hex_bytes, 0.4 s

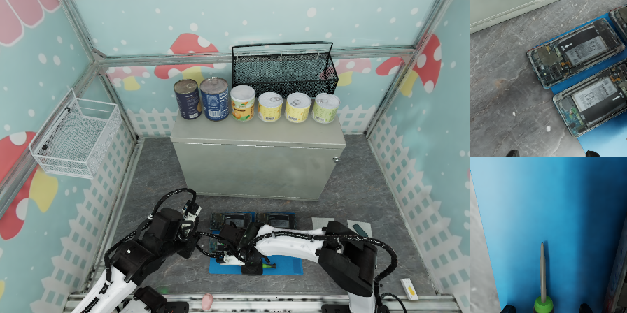R 33 893 239, 1 100 0, 4 0 100, 40. L -151 745 295, 32 77 55, 86 0 -50, 39. Camera 908, -2 78 62, 100 3 0

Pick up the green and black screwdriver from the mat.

7FD7F880B8028067E9FFF800800800800800800929
